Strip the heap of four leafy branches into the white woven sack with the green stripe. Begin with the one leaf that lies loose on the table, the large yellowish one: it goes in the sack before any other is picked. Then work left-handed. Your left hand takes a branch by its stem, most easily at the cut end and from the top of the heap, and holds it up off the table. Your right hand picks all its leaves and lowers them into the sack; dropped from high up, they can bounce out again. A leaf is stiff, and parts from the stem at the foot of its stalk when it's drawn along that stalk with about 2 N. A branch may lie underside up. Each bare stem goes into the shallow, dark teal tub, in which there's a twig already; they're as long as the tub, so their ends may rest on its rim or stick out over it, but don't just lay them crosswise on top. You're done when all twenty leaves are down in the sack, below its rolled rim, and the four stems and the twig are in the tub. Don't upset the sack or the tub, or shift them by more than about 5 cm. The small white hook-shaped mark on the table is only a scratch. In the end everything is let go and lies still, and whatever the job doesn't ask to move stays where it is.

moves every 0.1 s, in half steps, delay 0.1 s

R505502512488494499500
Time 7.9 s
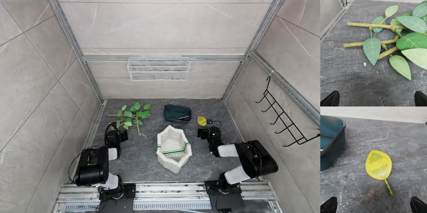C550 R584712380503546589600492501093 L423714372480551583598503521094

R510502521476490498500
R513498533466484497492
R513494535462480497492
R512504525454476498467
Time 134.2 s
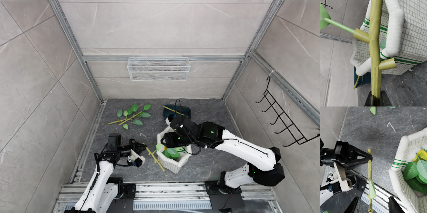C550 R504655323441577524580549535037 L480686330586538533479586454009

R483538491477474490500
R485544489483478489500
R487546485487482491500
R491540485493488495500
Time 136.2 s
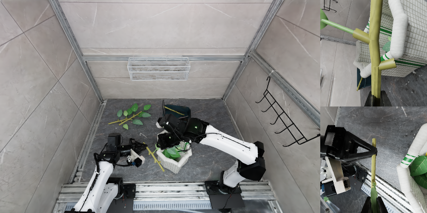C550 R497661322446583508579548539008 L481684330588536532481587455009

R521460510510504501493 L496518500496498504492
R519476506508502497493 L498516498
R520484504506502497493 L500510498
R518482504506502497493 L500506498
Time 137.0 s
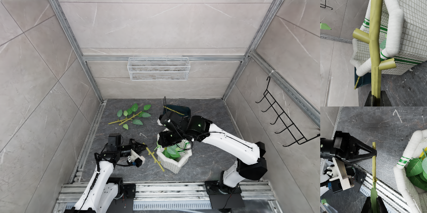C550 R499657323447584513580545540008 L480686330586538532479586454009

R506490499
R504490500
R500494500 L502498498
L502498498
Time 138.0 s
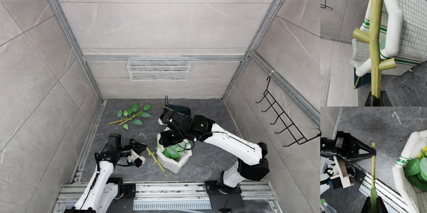C550 R501656325447584514579544542008 L480686330587538532479586454009

R561564531500476480493 L492490523498496500492
R554566519500472480493 L482484546496490500492
R545568510498470482493 L474476565496486502492
R541568504496470482493 L468464571500486502492
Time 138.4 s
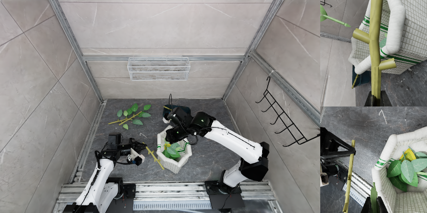C550 R510665331454588511579534550008 L478687335586540533481584449009

R536572501494470482493 L468460573502486504492
R532576499495470484493 L466462571503486506492
R528586494492470483493 L465464577503486508492
R523594490492468483493 L459466582501484510492
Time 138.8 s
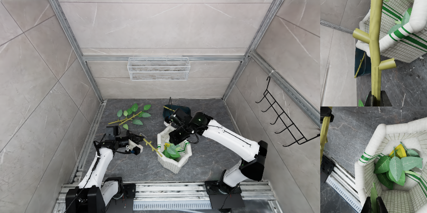C550 R515674332461592506576529559008 L475683344584541537484583446009

R513576491495474486493 L466474567501486510492
R509582491493474487493 L464476571501484512492
R509590493493474485493 L464480575499482514492
R511598491490476483493 L463480582499482516492
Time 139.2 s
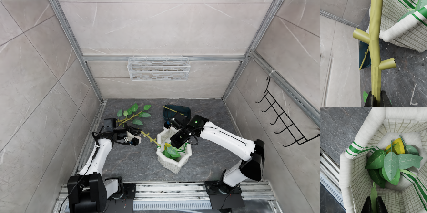C550 R518684331468595501568523569008 L470678356580543541485582445009

R511594491488478483493 L465482581499480516492
R511580493491482485493 L466484575497480516492
R509564493491486489493 L470488567497482514492
R511554493491490491493 L475490558497482514492
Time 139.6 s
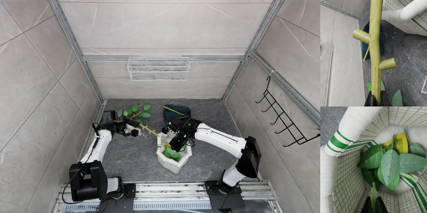C550 R519693330473596496563520575008 L467676365576546545484581444009

R511542493491494491493 L479494560497482516492
R509536493491498493493 L482494570497480516492
R511530491489500493531 L485492582498480518492
R511528491489500493531 L493494585500480520492
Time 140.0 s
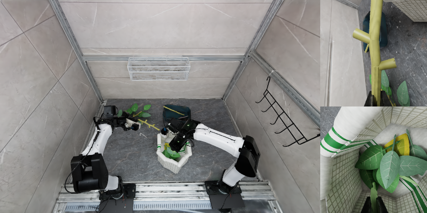C550 R519695331474596496560520577015 L465675375570552549483579441009

R519500490502504498522 L499496584500480522492
R523470492516506505500 L503500582502478522492
R533442491527510512500 L505502582502478522492
R536424495536512517500 L507502580504478522492
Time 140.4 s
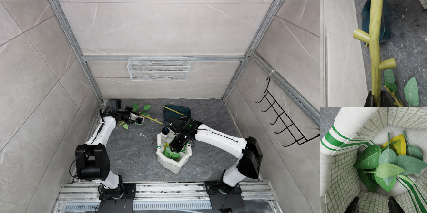C550 R521692331472596501560517578037 L468677384565558550480576438009

R528446494525510512500 L502496568508480519492
R526458498525512510500 L506496566510480519492
R528462500527514510500 L510496567510480519492
R524472500521512508500 L508492564511482515492
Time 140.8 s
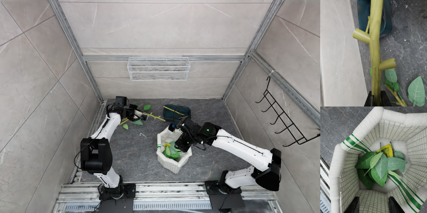C550 R526678330462590521562508578037 L471680391557564551476573435009

R524454502525512514500 L514494565512482517492
R525448506530514517500 L516496567512480517492
R518466504523512512500 L514488563513482515492
R510486505513510507500 L524496566514480517492
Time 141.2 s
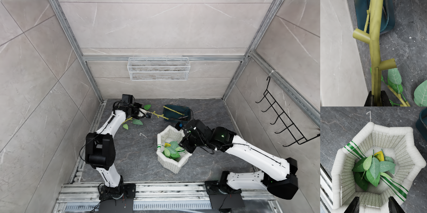C550 R530667329454581536564502577037 L477683397551568553473571434009

R499508510504508502500 L530502572514478521492
R495522508498506498500 L535500573516480521492
R493522507 L543504575516480521492
R492520505 L541506575516476521492
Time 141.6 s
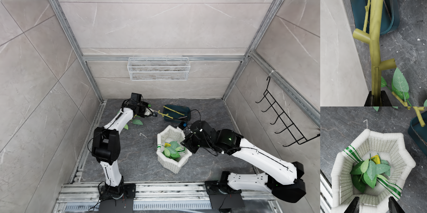C550 R531666330454579540565500576037 L483687402544572554470568433009

R492518503 L547508578518474522492
R494512503 L530498564518478517492
R496504500 L532500561518478517492
L534500563518476519492
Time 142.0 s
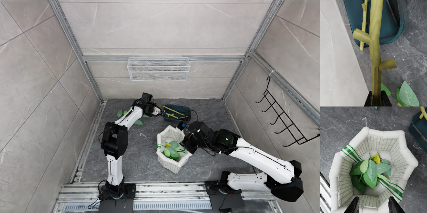C550 R530668330455580539566501575037 L493693407535575555466566433009

L547506572520476520492
L535504553516480517492
L536512545514478519492
L530510546516476521492
